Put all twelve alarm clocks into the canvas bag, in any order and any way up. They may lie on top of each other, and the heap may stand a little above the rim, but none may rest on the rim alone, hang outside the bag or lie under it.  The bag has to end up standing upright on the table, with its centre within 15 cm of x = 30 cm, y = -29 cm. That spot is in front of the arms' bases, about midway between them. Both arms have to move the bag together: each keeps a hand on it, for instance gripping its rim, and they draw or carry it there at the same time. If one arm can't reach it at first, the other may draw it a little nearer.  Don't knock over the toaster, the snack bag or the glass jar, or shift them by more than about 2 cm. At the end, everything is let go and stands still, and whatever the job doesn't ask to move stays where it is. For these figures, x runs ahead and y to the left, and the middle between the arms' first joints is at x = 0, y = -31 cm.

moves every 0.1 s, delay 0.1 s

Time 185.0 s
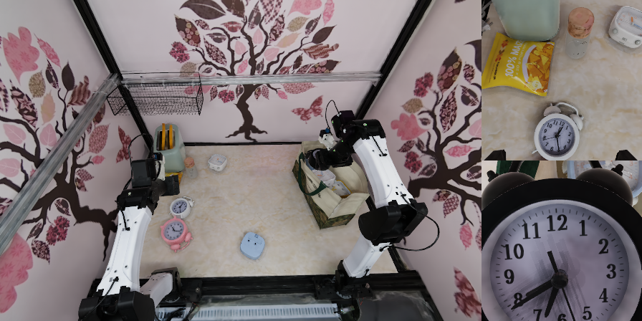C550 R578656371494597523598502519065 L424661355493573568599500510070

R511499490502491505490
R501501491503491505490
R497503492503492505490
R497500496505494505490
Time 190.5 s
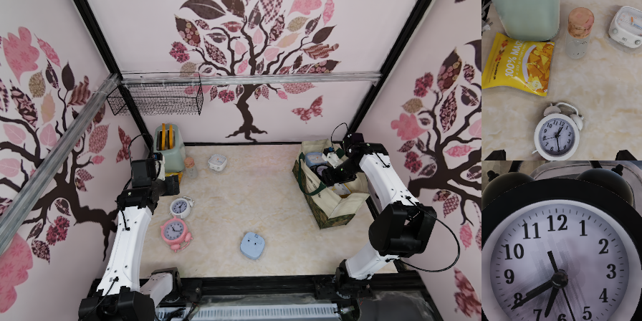C550 R585676368486597521595507530065 L424661355493573568599500510070

R500500500500500500512
R498500499
R498500499
R498500499
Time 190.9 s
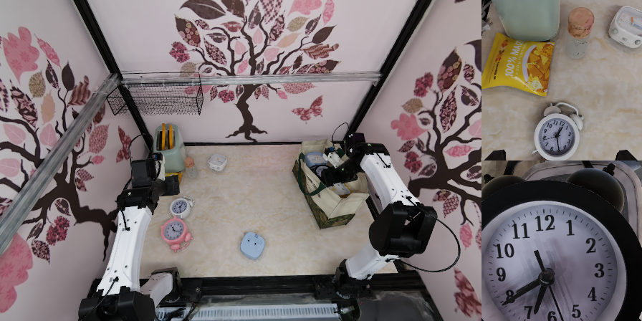C550 R586676368486597522595507530077 L424661355493573568599500510070

R499484498
R499467498498500500500
R499451499
R499448499497500500500
R486459485497504500500
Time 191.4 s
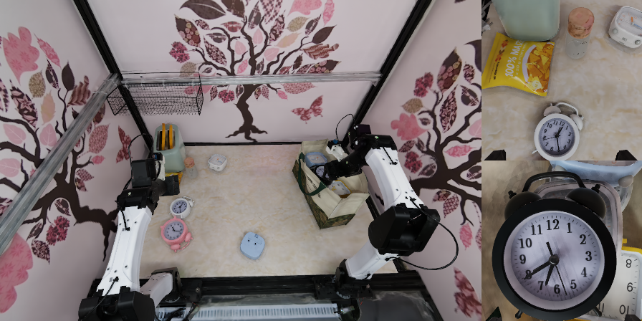C550 R586664369486596525595506530077 L424661355493573568599500510070

R473468474498509500500
R464483467497512500511
R464486469499514499511
R469493473498516499506
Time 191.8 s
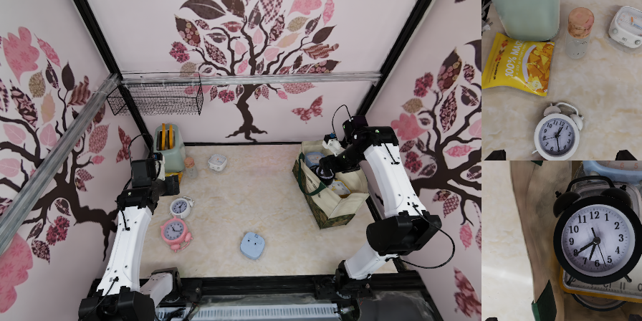C550 R576654363486596524596507527085 L424661355493573568599500510070

R471504479495517499500
R471511482494518499500
R471514483493518499500
R471515484493518499500
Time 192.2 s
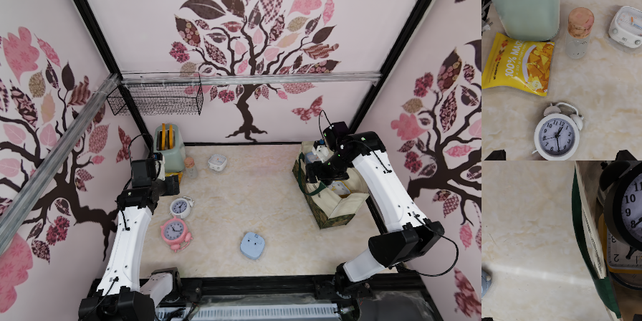C550 R563655354487597520598509517088 L424661355493573568599500510070

R472516485493518499500
R474519486492518499500
R474523488491517499500
R473526490490517498500
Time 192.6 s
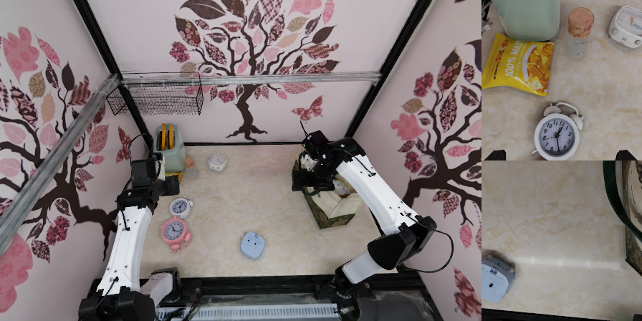C550 R552660347489599512599511504088 L424661355493573568599500510070

R471530492490516498500
R469533493489516499500
R469533493489516499500
R468532493489516500500
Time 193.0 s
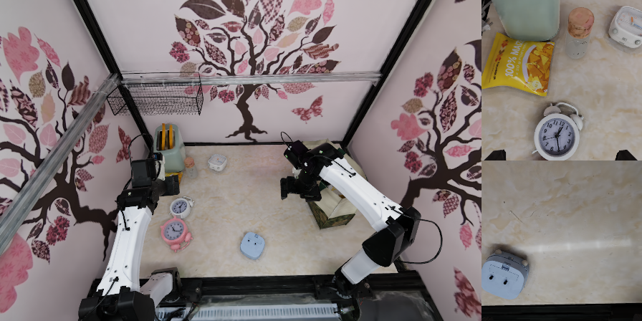C550 R543669342492600501599509491088 L424661355493573568599500510070

R467532492489515500500
R467533490489515500500
R468533490489514500500
R468534489488514500500
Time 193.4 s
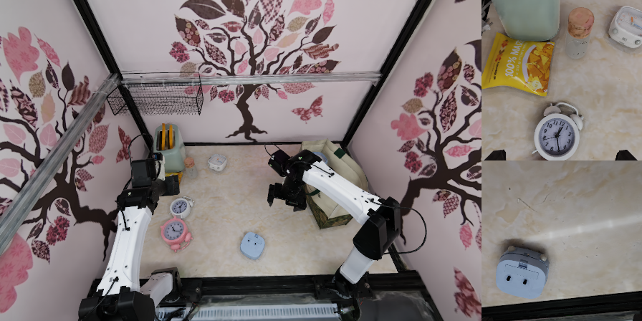C550 R533678338491599490597507478088 L424661355493573568599500510070

R467534490488514500500
R469533491489513500500
R477525494492511500500
R481521495493510499500
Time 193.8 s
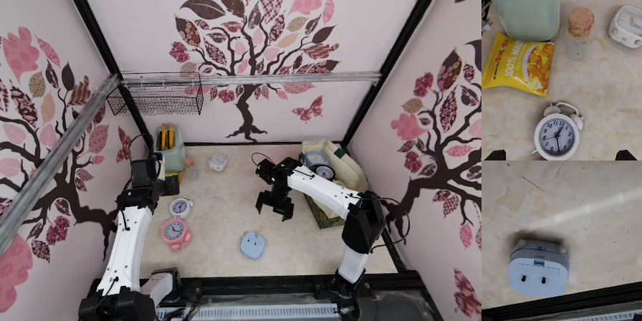C550 R523687333489597480594504467088 L424661355493573568599500510070

R484519496494508499500
R484519496494507499500
R486519496494506499500
R489517496495505498500
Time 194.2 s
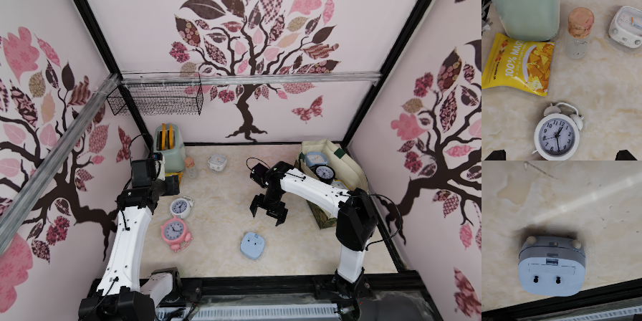C550 R518691331486596475592503460088 L424661355493573568599500510070

R492515497496504498500
R493514497496504498500
R494514497496503498500
R494515497496503497500
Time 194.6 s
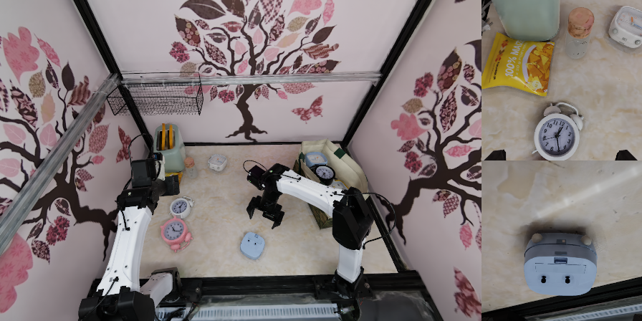C550 R515694330484595472590503457088 L424661355493573568599500510070

R495515497496503497500
R497513498497502497500
R499510500498502497500
R500509500499501497500
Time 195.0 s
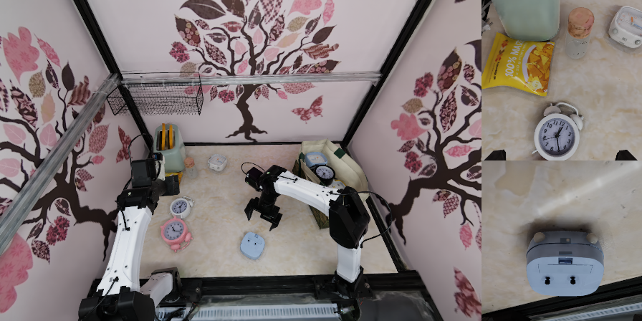C550 R514695329483594470589501455088 L424661355493573568599500510070

R501509500499501497500
R501509500499500497500
R502509500499500497500
R502508500
